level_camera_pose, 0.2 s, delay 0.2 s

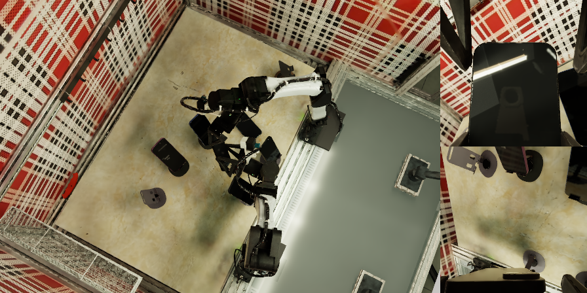R -7 1272 372, -41 82 -40, 41 56 73, 94. L 15 1318 317, -89 1 46, 40 54 74, 71. Camera 1563, 0 97 25, 100 0 0
R498818343459582460541556573094 L504830329411501546540554574071

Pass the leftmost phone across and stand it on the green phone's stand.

R501815343459581457540558571094 L504830330412502547540556573031
